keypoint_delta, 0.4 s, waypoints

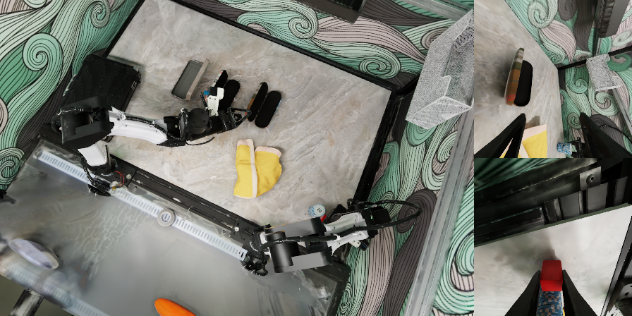R 307 980 19, -5 100 4, -65 0 -76, 29. L 16 863 361, 88 26 41, 36 -91 -21, 75. Camera 1010, 0 97 24, 100 0 0

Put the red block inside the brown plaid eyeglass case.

R492483482494501490506500505 L500500500501496499498504501
